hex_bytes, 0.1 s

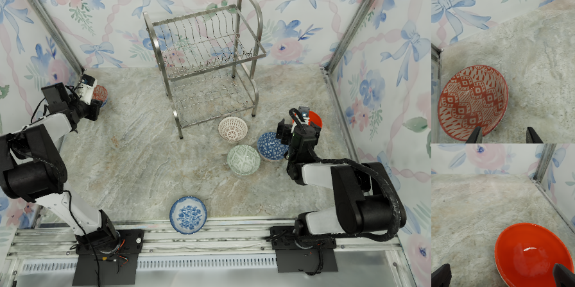R 298 730 485, 23 34 91, 97 -12 -20, 93. L -445 723 576, 6 59 81, 94 25 -25, 38. Camera 836, 1 88 48, 100 -1 0

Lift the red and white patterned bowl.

80080080080080080000080F7D48107EA7EA81796C
